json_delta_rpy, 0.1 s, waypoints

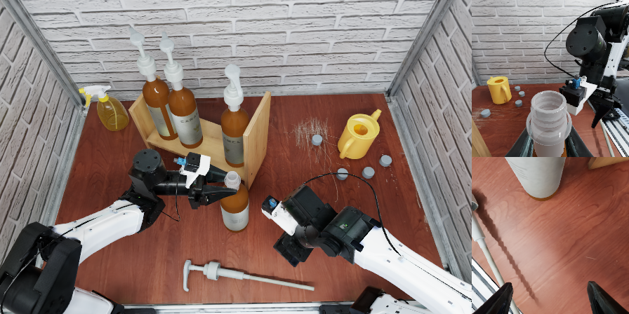R 179 -133 131, 24 29 -93, 77 -63 0, 74. L 266 3 250, -6 -100 -1, -100 6 0, 29. Camera -49 -22 892, 52 2 -86, -2 -100 -3

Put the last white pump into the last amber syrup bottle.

{"right": {"position": {"x": -31.2, "y": 26.8, "z": -7.1}, "rotation": {"roll": -3.3, "pitch": 3.1, "yaw": 6.0}, "grip": 0.85}, "left": {"position": {"x": 0.1, "y": -0.4, "z": 0.0}, "rotation": {"roll": -0.1, "pitch": -0.1, "yaw": 0.1}, "grip": 0.00}}
